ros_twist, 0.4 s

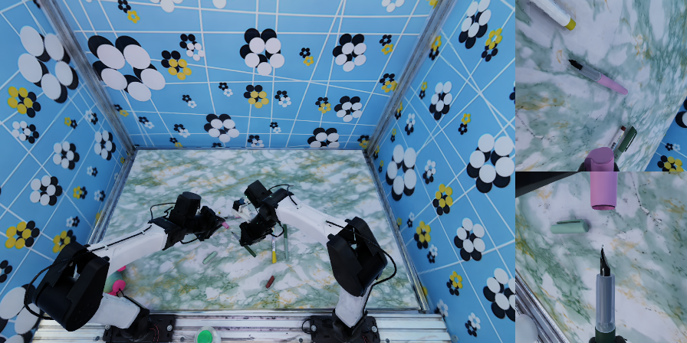R 233 -2 103, -18 50 -85, 54 -67 -51, 10. L 313 86 89, 43 -57 -70, 53 -47 71, 17. Camera -100 -45 895, 62 0 -78, 1 -100 0

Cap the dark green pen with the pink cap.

right_twist: {linear: {x: 0.002, y: 0.010, z: 0.004}, angular: {x: 0.03, y: 0.04, z: -0.07}}
right_gripper: {position: 0.000}
left_twist: {linear: {x: -0.011, y: -0.015, z: 0.003}, angular: {x: -0.04, y: 0.02, z: -0.05}}
left_gripper: {position: 0.000}
